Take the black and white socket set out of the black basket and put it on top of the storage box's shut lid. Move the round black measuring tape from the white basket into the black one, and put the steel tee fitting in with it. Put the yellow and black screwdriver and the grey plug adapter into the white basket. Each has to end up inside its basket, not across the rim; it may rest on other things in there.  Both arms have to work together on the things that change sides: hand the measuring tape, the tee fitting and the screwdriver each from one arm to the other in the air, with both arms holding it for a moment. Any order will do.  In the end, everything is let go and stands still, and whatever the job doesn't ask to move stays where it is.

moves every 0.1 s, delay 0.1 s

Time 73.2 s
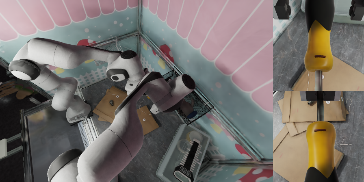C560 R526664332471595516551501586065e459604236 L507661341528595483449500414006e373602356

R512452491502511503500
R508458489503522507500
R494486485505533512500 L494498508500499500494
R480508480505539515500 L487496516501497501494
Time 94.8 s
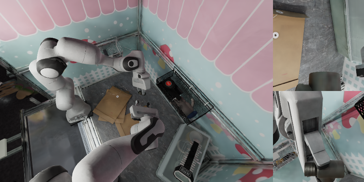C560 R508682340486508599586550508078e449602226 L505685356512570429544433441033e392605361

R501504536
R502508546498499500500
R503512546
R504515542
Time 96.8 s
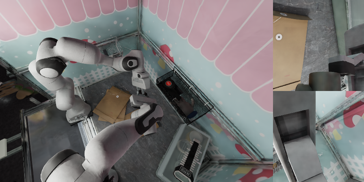C560 R507684359486509599586551508054e456604238 L505686357513571431545433440033e391605361

R499503501 L503498493
R499503501 L503498493
R499503501 L503498493
R499503501 L503498493
R499503501 L503498493
R499503501 L503498493
R499503501 L503498493
R499503501500500499516 L503498493
R499503501500500499516 L503498493
R499503501500500499515 L503498493
R501502500 L503498495
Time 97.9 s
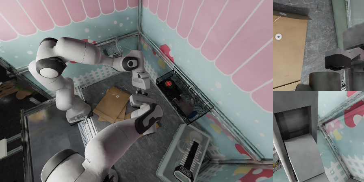C560 R506685360485509598586550509071e456604238 L505686356512571430544434440033e391605360

R505499497 L503498500
R507497495 L502498504
R506497495 L502499505
R504497495 L501500505
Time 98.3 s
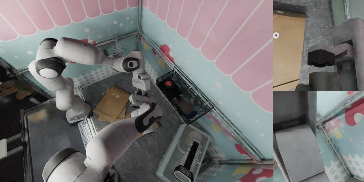C560 R507685360486509599586550508067e457604239 L505685355512571430544433440033e391605360

R501497496 L501500504
R499498498 L500501503
R498499499
R498499499
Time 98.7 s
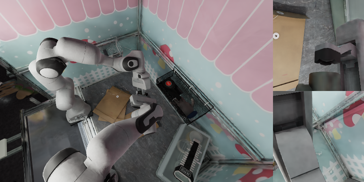C560 R507685360486509599586550508067e457604239 L505685356512570430545433441033e391605361

R498499499
R498499499
R498499499
R498499499
R498499499
R498499499500500501460
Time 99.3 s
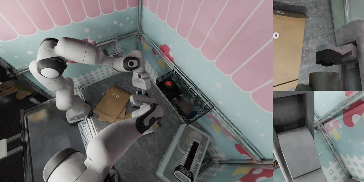C560 R507685360486509599586550508067e457604239 L505685356512570429545433441033e392605361

R498499498499500501460
R500500498499500500460
R500500498499500500460
R500500498499500500460
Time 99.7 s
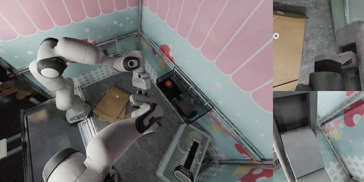C560 R507685360486508599586550508054e457604239 L506685356512570430545433441033e392605361

R500500498
R500500498
R500500498
R500500498
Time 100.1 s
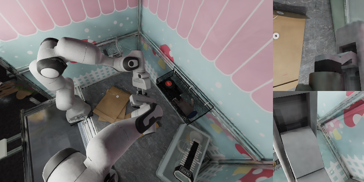C560 R507685360486509599586550508054e457604239 L506685356512570429545433441033e392605361

R500500498
R500500498
R500500498
hold
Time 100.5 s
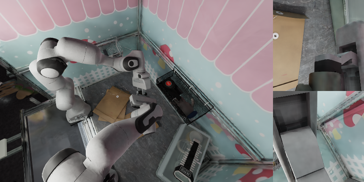C560 R507685360486509599586550507054e456604239 L506685356512570429544432441033e392605361

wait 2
L499500500501500500534
L499500500501500500534
L499500500501500500533
L499500501500499500512
R497499501
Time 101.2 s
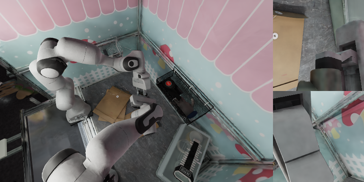C560 R507685359486510599586551507054e456604239 L506685355512570429544432441068e392605361

R497498501
R497498501
R497498501
R498499501
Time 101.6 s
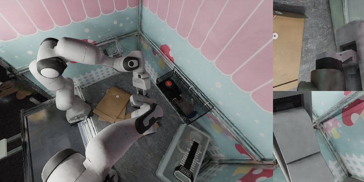C560 R507685359486510599586551507054e456604238 L506685356512570429544432441066e392605361

R498500501
hold
L499497503
L498494506
R501499490 L496481518
R503499480 L494469529
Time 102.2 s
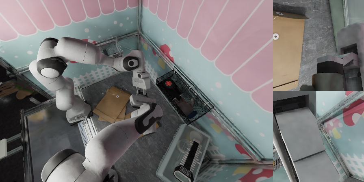C560 R507685359486510598586550508054e456604237 L505685357513570429544432441066e391605361

R508495458497501500490 L480471543508499498500
R513490439493503501490 L467478553515498496500
R527477429481507503490 L449497552520498495500
R538465426470511505490 L435514547522497495500
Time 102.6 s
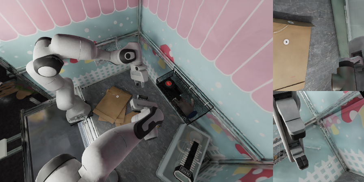C560 R510685347485518597586551504054e451603230 L500678372517575436544436437066e383603360

R548452441465514505490 L427522543523498496500
R539455463475513503490 L444518527517499498500
R542456476476513502490 L445514527516500498500
R534473488482510502490 L465508518512501499500
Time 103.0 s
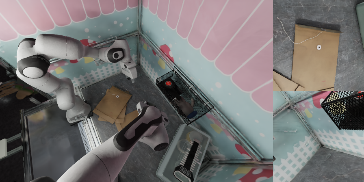C560 R520672330493548588584550479054e441602218 L482683383521585451545447428066e370602356

R549470493478512503490 L469507519512501499500
R541478499484510502490 L480505513508501499500
R554467500479513502490 L479506515509501500500
R565463501474515502490 L485504512508501500500
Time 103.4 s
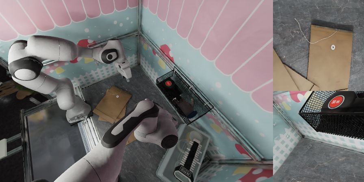C560 R530664326500565576581544462054e439602218 L475685387522588458545453425066e364602354

R579456502469518503490 L489502509506502500500
R590457504466520503490 L493500506504502500500
R598463506464522504490 L495500504504502500500
R597482509462524503490 L496500504504502500500
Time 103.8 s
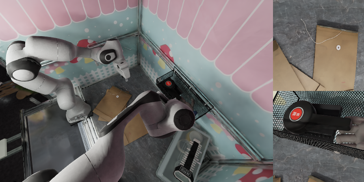C560 R548650320513588546572524434054e446602226 L473686388522589460546454424066e362602353

R594498513461525502490 L496500504504502500500
R580526518465524501490 L497499503
R567547521468522501490 L497499501
R549558522479515501490
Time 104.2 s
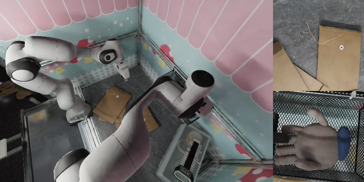C560 R567650319520598507556495417054e463605237 L473686389521590462545457422066e362602353

R534559521488510501490
R523552517496505501490
R517545511499503500490
R514533509
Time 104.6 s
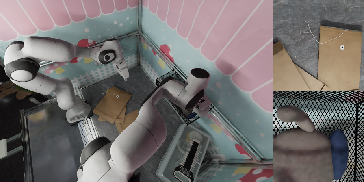C560 R576668322518598491548483414054e476611246 L472686389521590463544457421066e361602352

R511527507
R509523506
R509521505
R510521505
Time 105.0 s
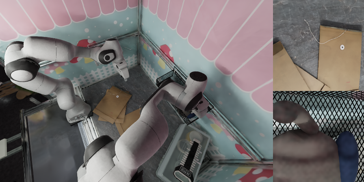C560 R576673323518598491548483414054e478612247 L472686389521590463544457421066e361602352

R510522506
R510519506
R510516506
R509513506
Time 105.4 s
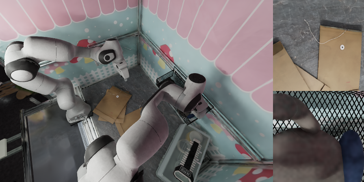C560 R577676323518598490548483414054e478613247 L472686389521590463544457421066e361602352

R509511506
R508509505
R506506504
R504502503
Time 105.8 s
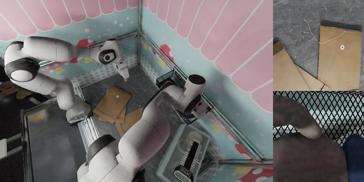C560 R578679324519598491547483413054e479613248 L472686389521590463544457421066e361602352

R503499503
R502498502
R502499502
R501500502
